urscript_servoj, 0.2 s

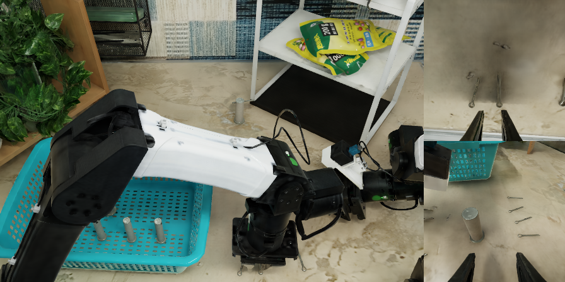R joints -7 99 32 -9 -65 -76, 264 -181 42, 20 89 -41, 98 -21 1, 50. L joints -73 121 90 -61 -3 -72, 118 -62 31, 1 6 -100, -2 -100 -6, 23. Camera -244 0 713, 69 2 -72, 2 -100 -2
servoj([-0.1224, 1.7213, 0.5624, -0.1505, -1.1422, -1.3218]) # right
rq_move(120) # right
servoj([-1.2815, 2.1181, 1.5651, -1.0647, -0.0496, -1.2563]) # left
rq_move(192) # left

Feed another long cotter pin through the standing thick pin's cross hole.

servoj([-0.1064, 1.7797, 0.5983, -0.3357, -1.2042, -1.5344]) # right
rq_move(118) # right
servoj([-1.2958, 2.0732, 1.5470, -1.0448, -0.0249, -1.3063]) # left
rq_move(196) # left
